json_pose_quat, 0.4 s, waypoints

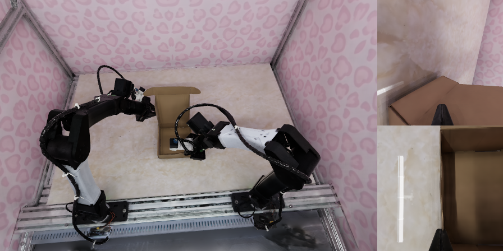R 203 -38 53, 3 50 -86, 100 -2 3, 1. L 389 73 102, 13 -81 -58, 8 -57 82, 0. Camera -128 -24 857, 50 -3 -86, -7 -100 0
{"right": {"position": [0.203, -0.038, 0.053], "rotation": [0.173, -0.686, -0.679, -0.196], "gripper": 0.001}, "left": {"position": [0.389, 0.073, 0.102], "rotation": [0.459, 0.885, 0.067, 0.038], "gripper": 0.000}}

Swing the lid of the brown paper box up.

{"right": {"position": [0.196, -0.040, 0.050], "rotation": [0.181, -0.685, -0.683, -0.179], "gripper": 0.000}, "left": {"position": [0.379, 0.066, 0.112], "rotation": [0.478, 0.877, 0.044, 0.021]}}
